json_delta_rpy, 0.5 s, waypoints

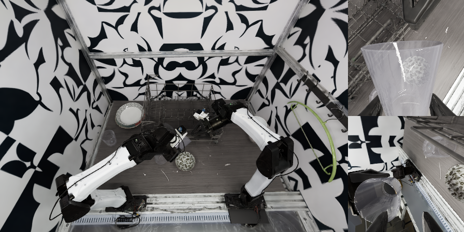R 252 -47 262, -28 86 -43, 13 -41 -90, 40. L 191 54 259, 41 -46 -78, -79 -61 -5, 56. Camera -129 63 888, 63 -1 -78, -2 -100 0

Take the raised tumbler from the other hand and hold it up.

{"right": {"position": {"x": -13.1, "y": 49.8, "z": -14.1}, "rotation": {"roll": 0.9, "pitch": -1.2, "yaw": -0.6}}, "left": {"grip": 0.58}}
